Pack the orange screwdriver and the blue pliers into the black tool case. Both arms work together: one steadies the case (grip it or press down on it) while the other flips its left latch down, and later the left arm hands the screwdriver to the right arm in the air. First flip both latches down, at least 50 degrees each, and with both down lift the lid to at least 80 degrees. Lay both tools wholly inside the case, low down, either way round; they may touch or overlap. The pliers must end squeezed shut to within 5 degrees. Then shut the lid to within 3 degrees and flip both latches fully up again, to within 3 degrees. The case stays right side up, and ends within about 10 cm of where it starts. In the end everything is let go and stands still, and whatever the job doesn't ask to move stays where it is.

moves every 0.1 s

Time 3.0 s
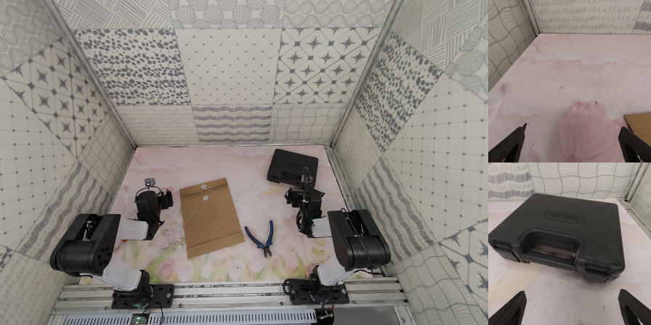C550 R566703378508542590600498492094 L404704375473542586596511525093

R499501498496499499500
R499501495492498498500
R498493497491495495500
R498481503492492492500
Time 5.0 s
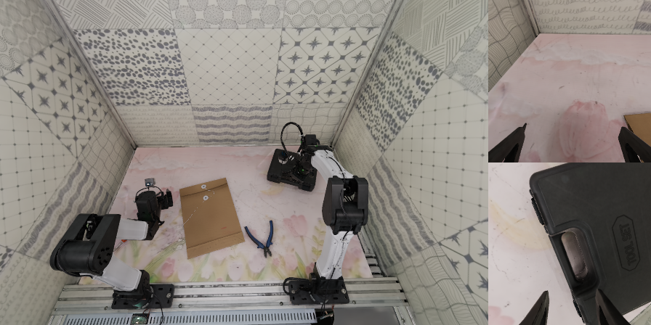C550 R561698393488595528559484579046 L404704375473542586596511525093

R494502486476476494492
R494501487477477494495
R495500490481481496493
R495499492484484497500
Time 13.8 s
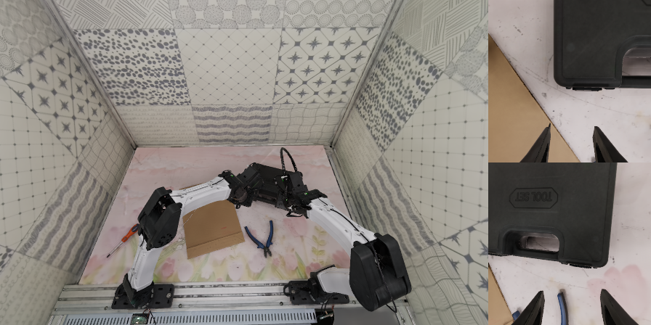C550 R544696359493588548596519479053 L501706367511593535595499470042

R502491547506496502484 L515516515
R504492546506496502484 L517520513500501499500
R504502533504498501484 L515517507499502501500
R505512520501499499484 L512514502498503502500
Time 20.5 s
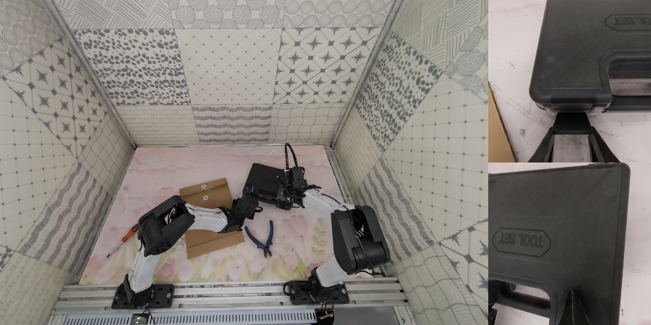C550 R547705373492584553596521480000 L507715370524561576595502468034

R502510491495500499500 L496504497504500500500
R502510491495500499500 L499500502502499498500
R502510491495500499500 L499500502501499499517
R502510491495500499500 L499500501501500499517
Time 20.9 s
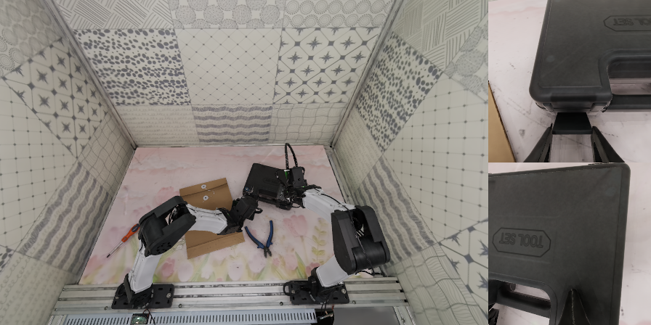C550 R547705373492584553596521480000 L507716369524559577595502468044

R502510491495500499500 L499499501501500499511
R502510491495500499500 L500497501
R501510491495500499500 L500496500
R501510491495500499500 L501496500
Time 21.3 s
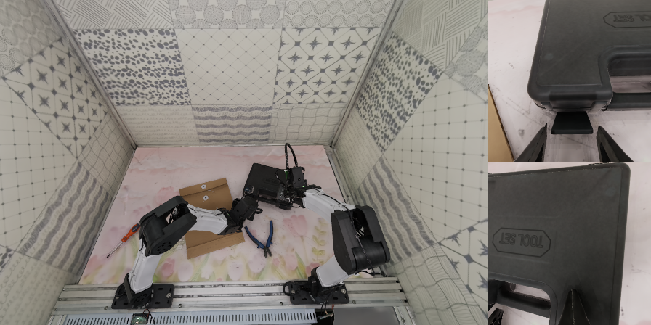C550 R547705373492584553596521480000 L507716369525559577595503468050

R502510491495500499500 L495505495494499502500
R502510491495500499500 L489515490488500507500
R502510491495500499500 L488515489483500509500
R502510491495500499500 L490509491481499508500
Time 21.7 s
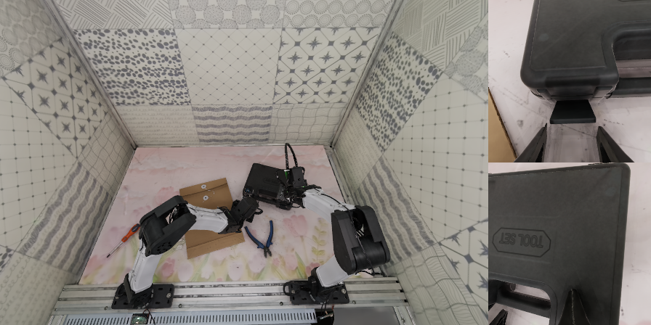C550 R547705373492584553596521480000 L506719367523566572594505466050

R502510491495500499500 L492502494479498507500
R502510491495500499500 L492501494478497508500
R502510491495500499500 L492501493477497508500
R502510491495500499500 L491504491476497509500
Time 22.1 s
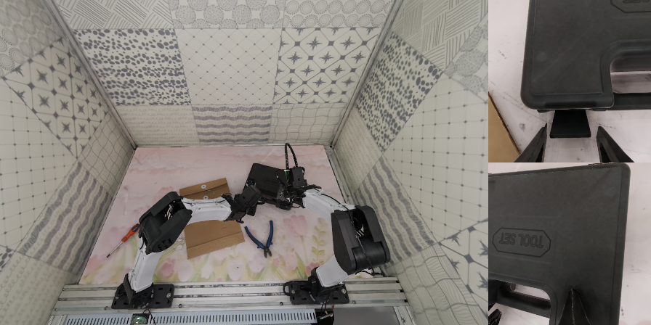C550 R547705373492584553596521480000 L507716369520577561594503466050

R502510491495500499500 L493505495478497508500
R501510491495500499500 L497502499482497506500
R501510491495500499500 L498501500486498504500
R502510491495500499500 L497501499489498503500
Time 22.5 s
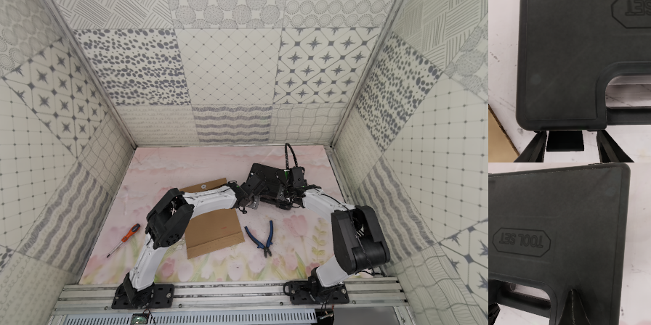C550 R547705373492584553596521480000 L509713372517586549594500467050

R502510491495500499500 L494504496492498503500
R502510491495500499500 L493506495494498503500
R502510491495500499500 L493506494495498502500
R502510491495500499500 L494504496496497502500
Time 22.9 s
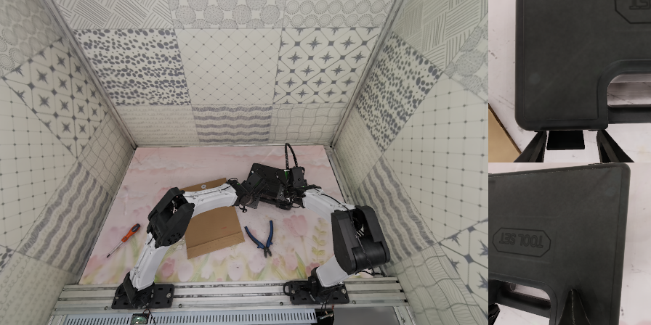C550 R547705373492584553596521480000 L509714371516588545594500466050

R502510491495500499500 L495503497497497501500
R502510491495500499500 L495503498497497501500
R502510491495500499500 L496502499
R502510491495500499500 L498501499
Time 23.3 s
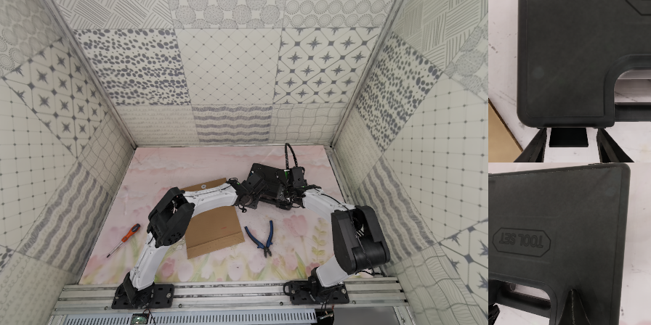C550 R547705373492584553596521480000 L508714371514589543595500468050

R501510491495500499500
R501510491495500499500
R502510491495500499500
R502510491495500499500
R502510491495500499500
R502510491495500499500 L504498503502501499494
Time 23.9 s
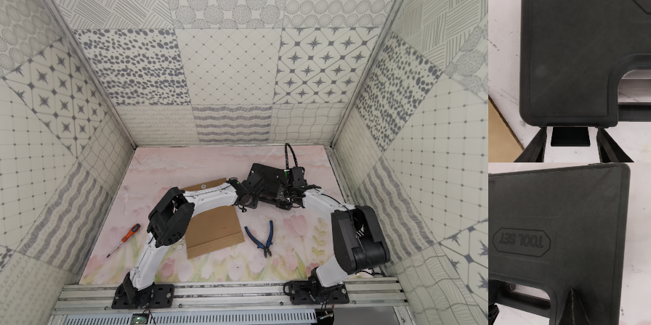C550 R547705373492584553596521480000 L508714371514589543595500469049

R502510491495500499500 L507497505503501497494
R502510491495500499500 L503499503502501499488
R502510491495500499500 L499501500500501501488
R502510491495500499500 L504493503507501498488
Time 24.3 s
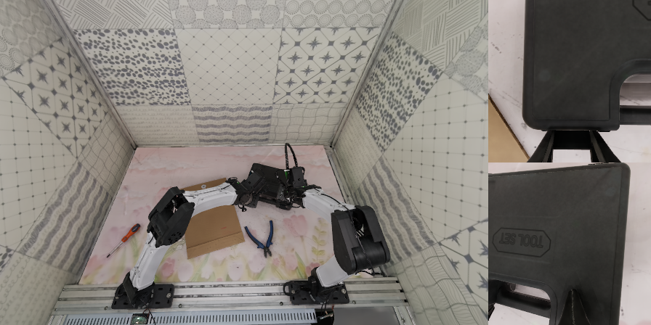C550 R547705373492584553596521480000 L508714372514589544595500470034

R501510491495500499500 L511484507515501495488
R501510491495500499500 L510483507520501493494
R502510491495500499500 L510482507523500491494
R502509491495500499500 L509482506526500490494
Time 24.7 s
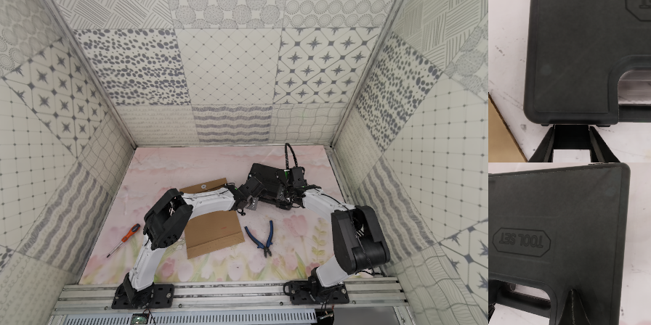C550 R547705373492584553596521480000 L507715371517583553595500470034

R502510491495500499500 L508481505526500490504
R502510491495500499500 L507482504526500490500
R502510491495500499500 L506482503525500491500
R502510491495500499500 L503486500522500492500
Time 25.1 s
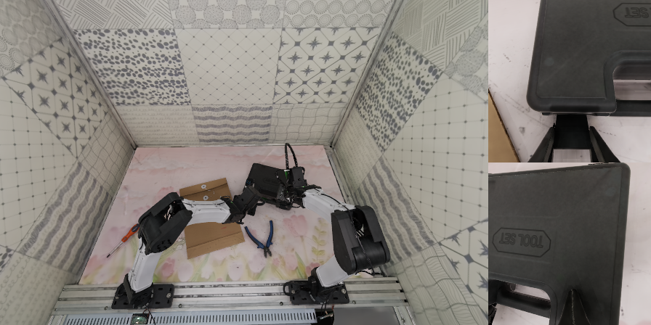C550 R547705373492584553596521480000 L507715370521571567595500470034

R502510491495500499500 L501490497520501494500
R502510491495500499500 L499498496514501497500
R501510491495500499500 L497507494509501501500
R501510491495500499500 L498504498504501501500
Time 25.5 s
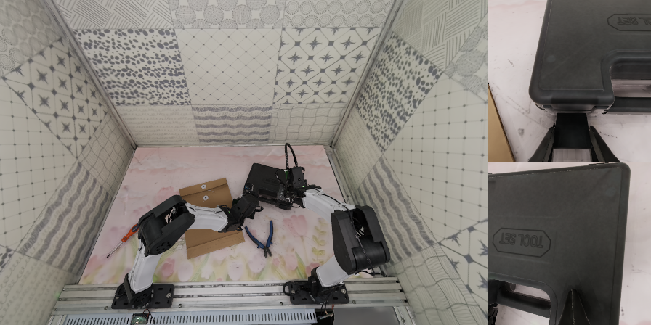C550 R547705373492584553596521480000 L507716370524562575595500470034

R502510491495500499500 L499502501501501500500
R503510491495500499500 L500502501
R502510491495500499500 L500502501
R502510491495500499500 L501502499
R502510491495500499500 L501502499
R502510491495500499500 L501502499
R501509491495500499500 L501502499
R502510491495500499500 L501502499
R502510491495500499500 L501502499
R502510491495500499500 L500502500
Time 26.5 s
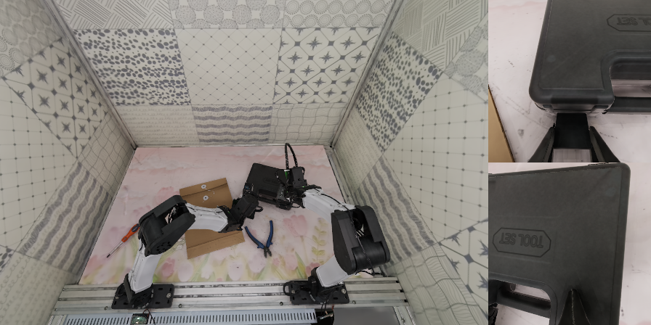C550 R547705373492584553596521480000 L507716370524562575595500470034

R501510490495500499500
R501510490495500499500 L499502499
R502510490495500499500 L499502499
R502510490495500499500 L499502499
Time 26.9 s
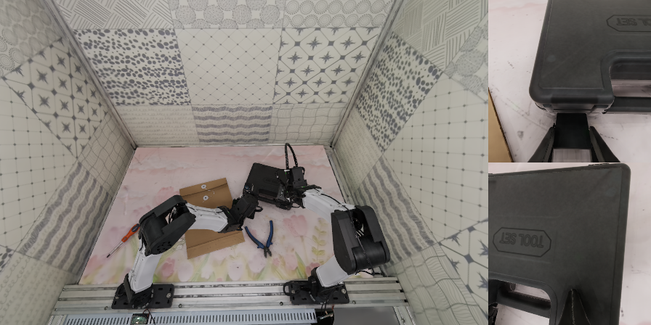C550 R547705374493584553596521480000 L507716370525561575595500469034

R502510490494500499500 L499501499
R502510490494500499500 L499501499
R501500492496501498500 L498501499500500501523
R500490494498502498500 L498501499500500501523
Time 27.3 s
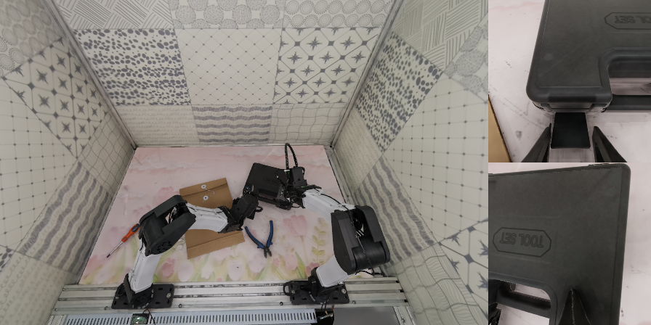C550 R547705374493584553596521480000 L507717370525562575595500468049

R504480489497505497514 L498500499500499501514
R506470484496508496506 L499497501
R502471473494509493516 L501495493496502500514
R496471469495510492511 L501494484491506501514
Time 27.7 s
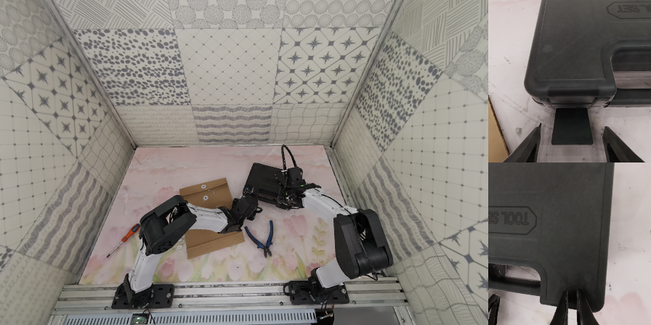C550 R548705365500590543596512475015 L507718369525564573594502467066

R484475477498507492526 L503477489489510498524
R479478487501506493518 L506455497489511493517
R485493498503506495515 L510451517491510490516
R492509505504505497506 L513458534493507489508
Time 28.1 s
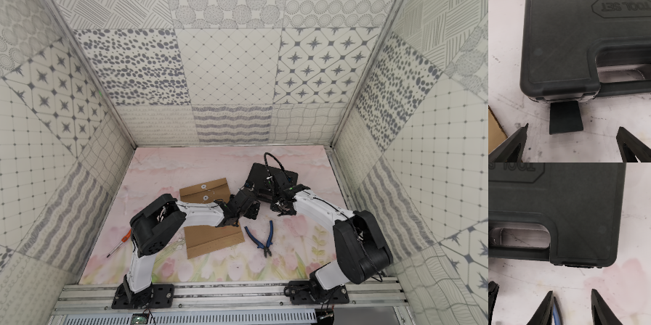C550 R542705356507593536597502474039 L507714367532571563591496459089

R503518506502505498500 L512477533497504492500
R508519505499503499500 L510495523499503496500
R506506514503503501500 L508512512
R503496522506503502500 L509514509498502500500
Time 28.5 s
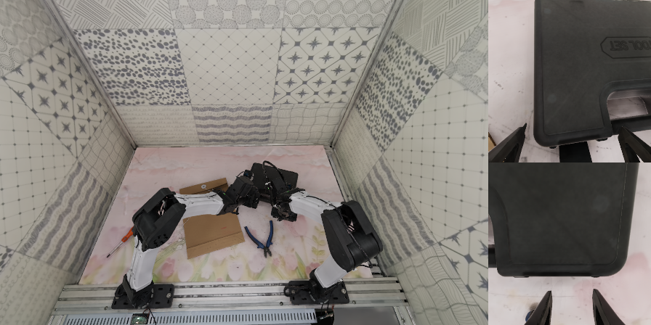C550 R546716353514596526596494471041 L509711377537571561590490458093

R498489523508502503500 L508502509
R495486520508500503500 L507494507
R494484520509500503500 L504494505
R493483520509500503500 L504494504
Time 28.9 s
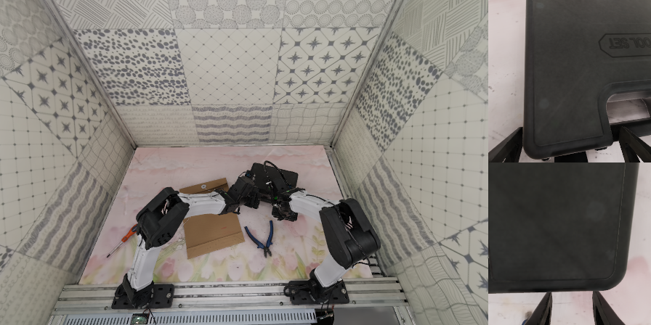C550 R547717353514596525595494470041 L510712378538571560590489457093

R494483520509500503500 L504494504
R494483519509500503500 L503494505
R494484518508500503500 L503494504
R495485515507500503500 L502495503
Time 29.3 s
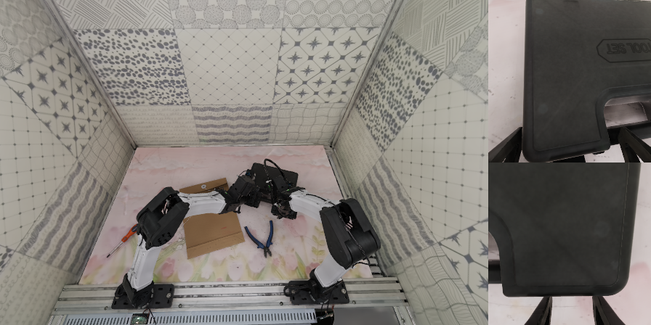C550 R546716356513595528595496470041 L511712378538570560589488457093

R497488510505500502500 L501497502
R499493505503500501500 L500499500
R499497501
hold
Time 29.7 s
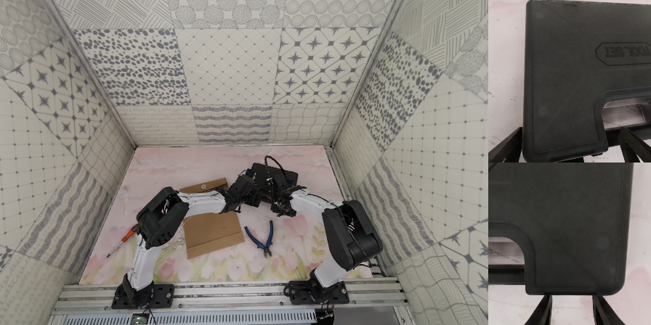C550 R545713358511594533595499470041 L511711379539570560589488457093

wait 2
R500499502
R500497506501500500500
R501497507
R502500506
R503502505
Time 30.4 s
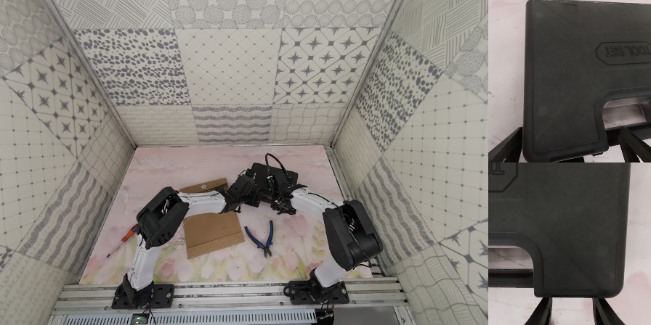C550 R545712360511593534595500470041 L511711379539570560589488457093

R502503505
R503505502
R503508499497500499500
R502509498497500499500
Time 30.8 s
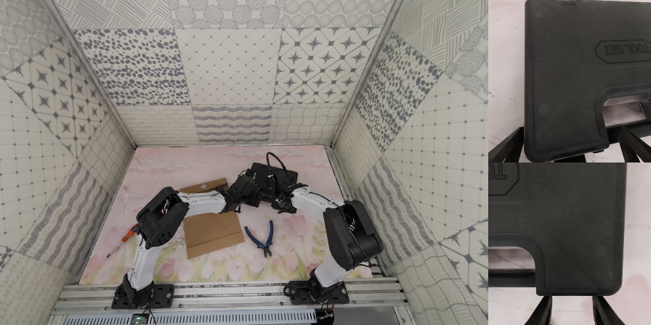C550 R545711361511593535595500470041 L511711379539570560589488457093

R502509498
R502509498
R502509498
R502509498
R501507498
R500504498
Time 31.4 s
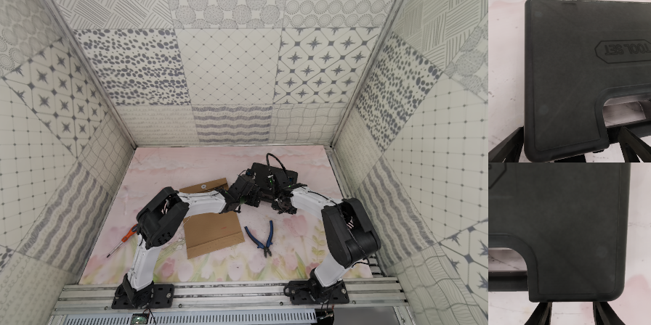C550 R546713361511594533595499470042 L511711379539570560589488457093

hold
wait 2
R500501499500500500494
R500501500500500500494
R501501500500500500488
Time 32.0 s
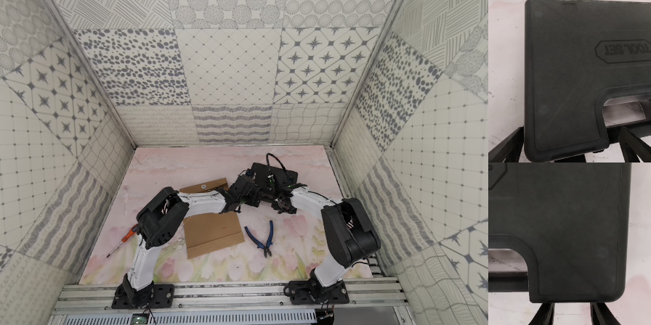C550 R546713361511594533595499470035 L511711379539570560589488457093

R501501500500500500488
R500501500500500500489
R500501500500500500494
R500501500500500500494
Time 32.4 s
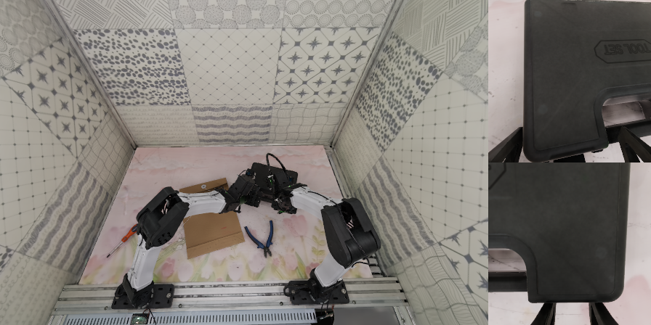C550 R546713361511594533595499470034 L511711379539570560589488457093

R500501500500500500494
R499496505508501499504
R498490511516503498500
R498489508524504496500
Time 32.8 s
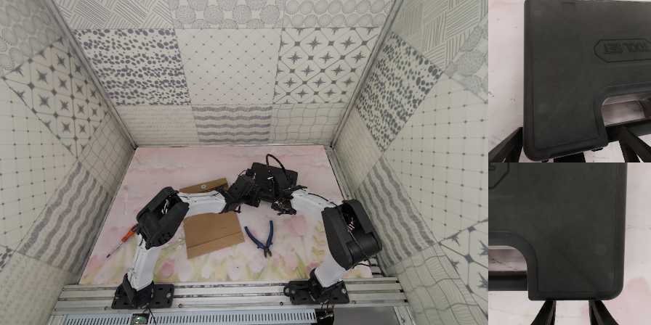C550 R546713361512592536595499470034 L511711379539570560589488457093

R497488506529504495500
R496488504532504494500
R496488502532504495500
R496493499528503495500
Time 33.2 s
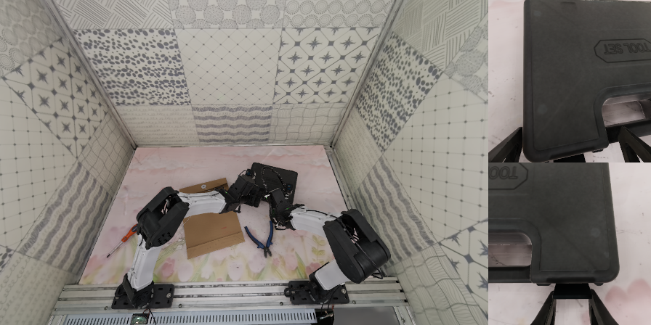C550 R545714359520577561595499470034 L511711379538570560589488457093

R497497497525502495500
R498501494520501494500
R498505491516500494500
R499506492510499495500
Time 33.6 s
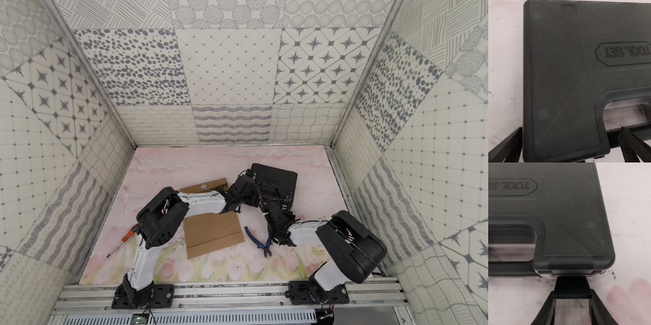C550 R545715357524563574595500470034 L511711379538570560589488457093

R501507491505499496500
R501504496501500498500
R502502499500501499500
R502502499499501499517
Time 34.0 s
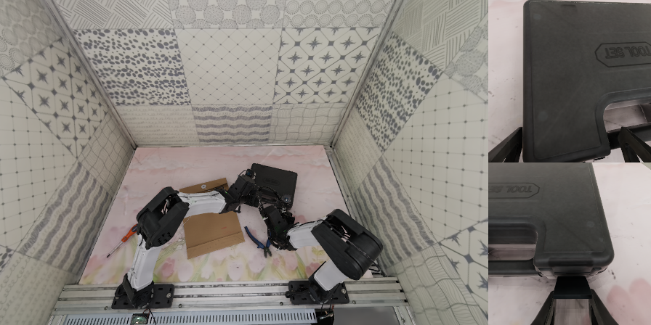C550 R545715357525558578595500470034 L511711379538570560589488457093

R502502499499501499517
R501501499499501499512
hold
hold
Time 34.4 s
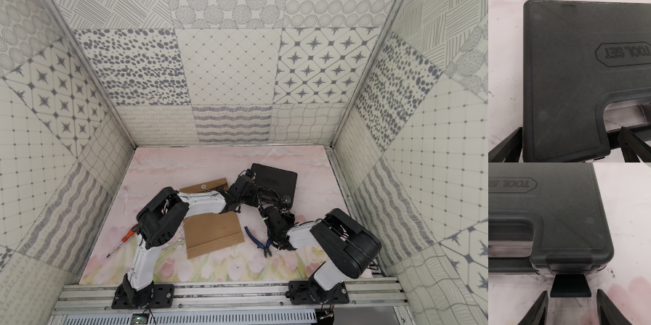C550 R545716356525559577595498470050 L511711379538570560589488457093

R501498501
R499501497494498502500
R496505492487496503500
R496503492482496505500
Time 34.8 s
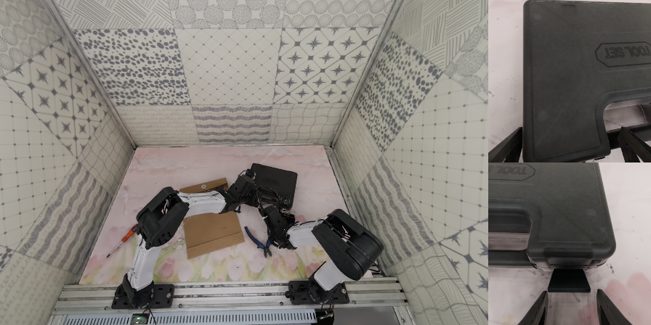C550 R545717355524564573596496472050 L511711379538570560589488457093

R497501493479497507500
R499498495477498509500
R499498494474499509500
R501499499476500509500
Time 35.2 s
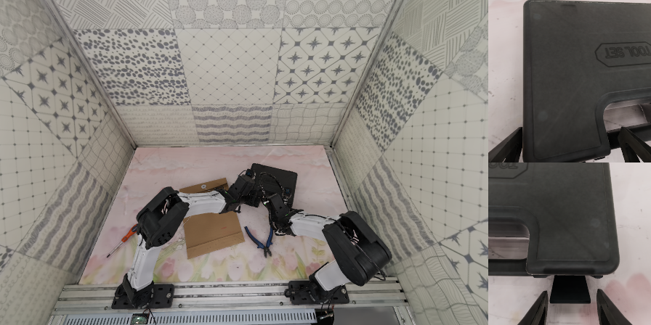C550 R545714357519578559596498472050 L511711379538570560589488457093

R502499504478501507500
R503502503482501505500
R501504501486500504500
R499503497491498503500
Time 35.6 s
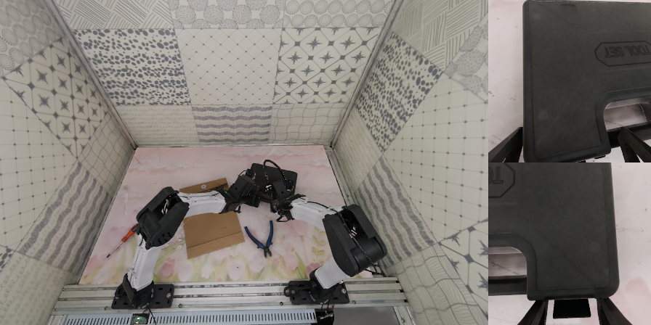C550 R546713361517586547595499468050 L511711379538570560589488457093

R499502496494498502500
R498502497496498501500
R498501498497498501500
R498500500
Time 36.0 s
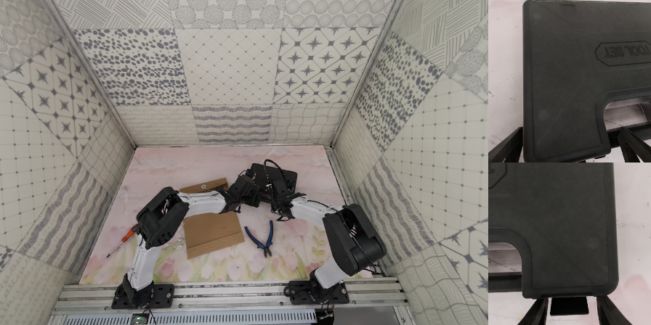C550 R546714360516588544595498469050 L511711379538570560589488457093

R498500501
R498500501
hold
hold
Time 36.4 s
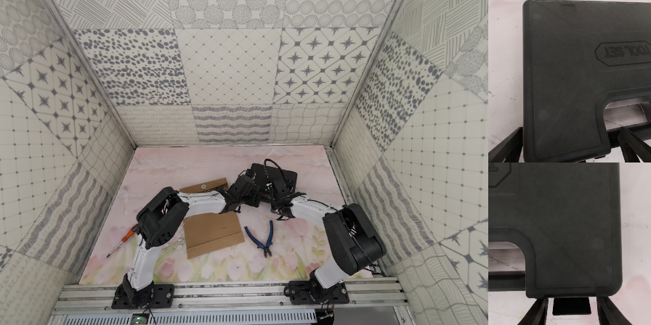C550 R546714360515589543595499470050 L511711379538570560589488457093

hold
hold
R504503494500501498500
R508507488499501496500
R502502496501501499494
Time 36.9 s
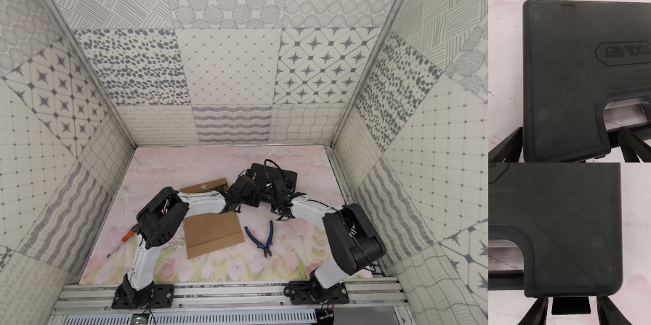C550 R546714359515589542595498470049 L511711379538570560589488457093

R497496505504501502494
R497495505504501502488
R499496501502501501488
R499490507511503499488
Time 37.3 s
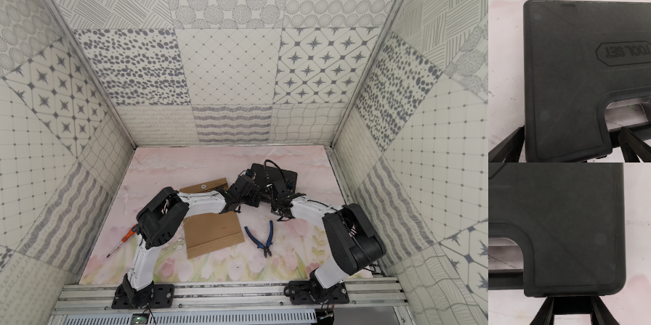C550 R546715359515589543595499470035 L511711379538570560589488457093

R500483514521505498488
R500482512528505496488
R500481510533505495494
R500486506532505495494
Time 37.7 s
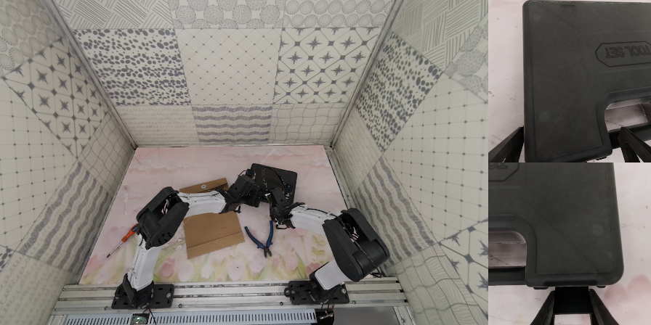C550 R546715358518582554595499470034 L511711379538570560589488457093

R501490504530504494494
R502494501526503494504
R502497498521502494500
R503498497516501495500
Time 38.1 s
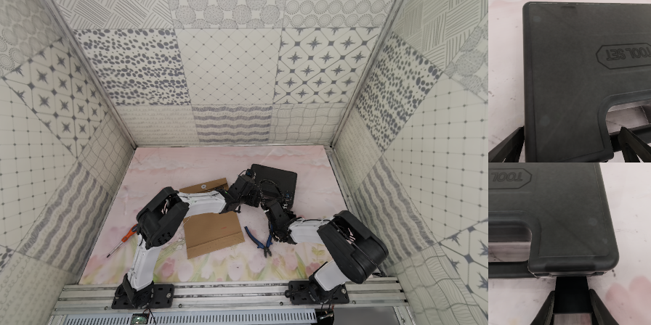C550 R545716357523566572595499470034 L511711379538570560589488457093

R503500496511501496500
R502499499506501498500
R501498502503501499500
R501498502
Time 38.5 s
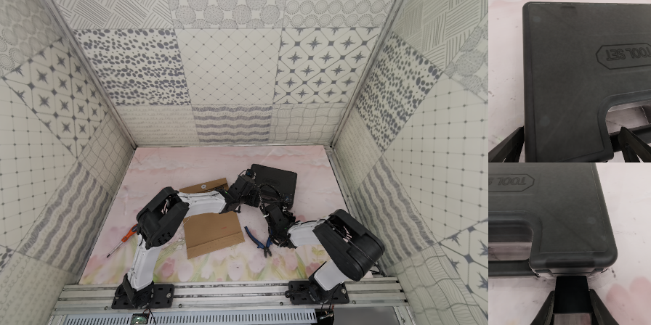C550 R545716357523562575596500470034 L511711379538570560589488457093

R501497502
R501498502
R501498502
R501498502
R501498501
R501498501
R501498501
R501498501
R501498501
R502498501
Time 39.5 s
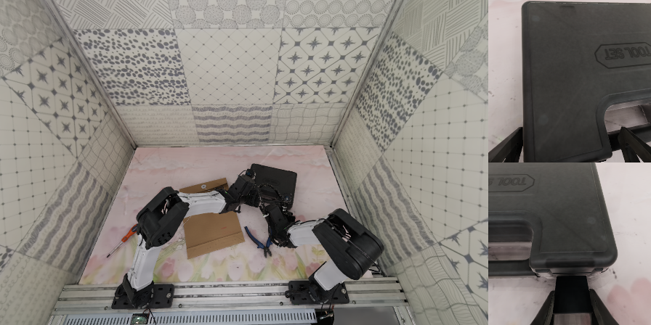C550 R545716357523562575596500470034 L511711379538570560589488457093

R502498501
R502498500
R501498500501501500523 L499500501
R501498500501501500523 L497500501
R501499500500501500515 L497500501500500500495
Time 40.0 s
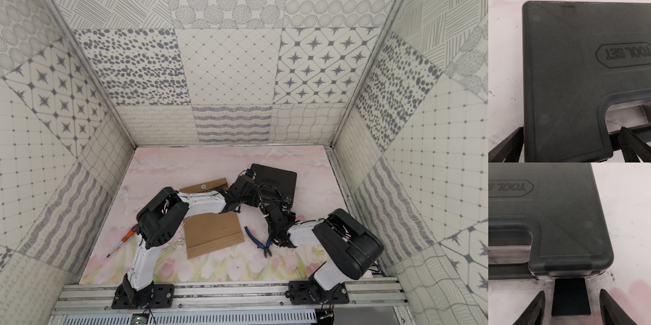C550 R546715358525560576595499469056 L511711379538570560590488457092

L498500501500500500495
R499501499 L500499500501500499494
R499502498 L501498500501500499494
R499501498 L495504494495500503494
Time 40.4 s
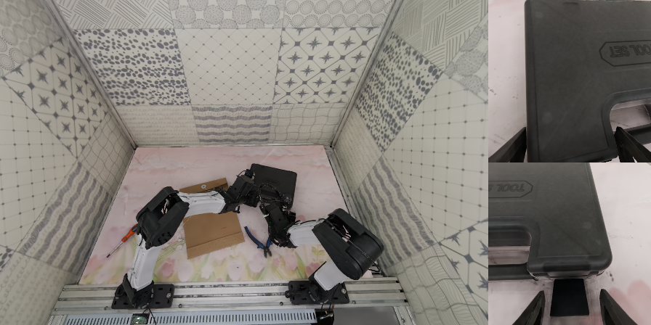C550 R546715358525560576595499469056 L510712379538570560590488457083

R499501499 L490510487489500506494
R498498493497495500500 L489505487486500508494
R496494488495491498500 L490498489484500508494
R489477493503489501496 L491492491482500508495
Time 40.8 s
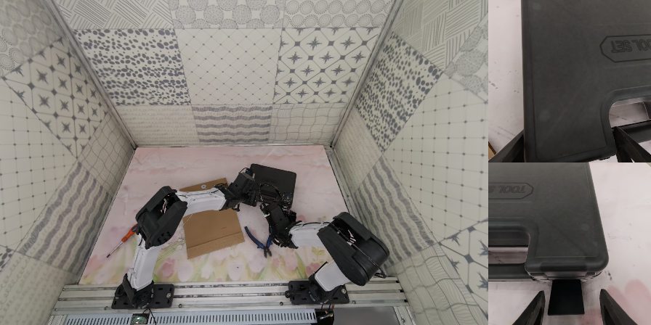C550 R545712357523560576596499472056 L509711378535576554590488458080

R484465497510487502500 L492489492481499507495
R482474503513488500494 L493489493482499507507
R481485508515490498494 L494490494482499507500
R481496511515492496494 L498491498484500506500
